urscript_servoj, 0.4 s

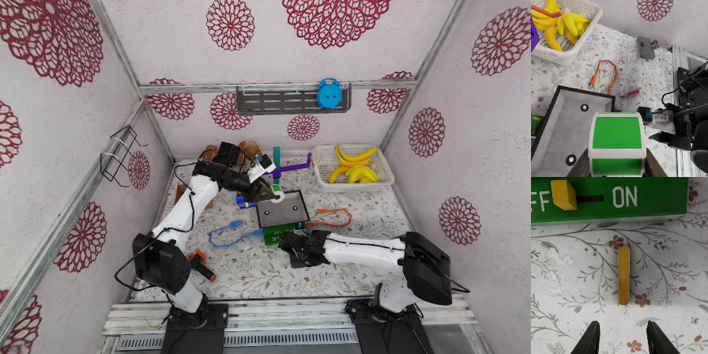R joints 62 92 56 -47 11 57, 168 -59 59, 26 3 -97, 9 -100 0, 38. L joints -20 95 93 -57 50 34, 312 52 287, 5 -83 -56, -95 -22 24, 39. Camera -121 67 881, 64 -1 -77, -3 -100 -2
servoj([1.0781, 1.5975, 0.9772, -0.8216, 0.2005, 0.9937]) # right
rq_move(149) # right
servoj([-0.3444, 1.6574, 1.6242, -0.9918, 0.8692, 0.5904]) # left
rq_move(145) # left

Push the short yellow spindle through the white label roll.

servoj([1.0779, 1.5963, 0.9772, -0.8223, 0.2005, 0.9937]) # right
rq_move(150) # right
servoj([-0.3418, 1.6316, 1.6321, -0.8707, 0.8634, 0.5142]) # left
rq_move(255) # left
